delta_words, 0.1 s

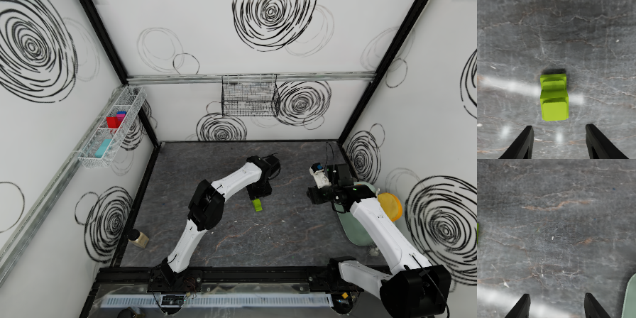R 308 717 414, -15 84 52, 96 0 27, 50. L 83 810 445, 4 100 3, 96 -4 29, 48. Camera 885, -1 77 64, 100 1 0

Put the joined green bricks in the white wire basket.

R right 2 up 4 away 3 tipaway 1 open 1 L left 4 down 8 near 4 tipnear 1 tipleft 1 open 1
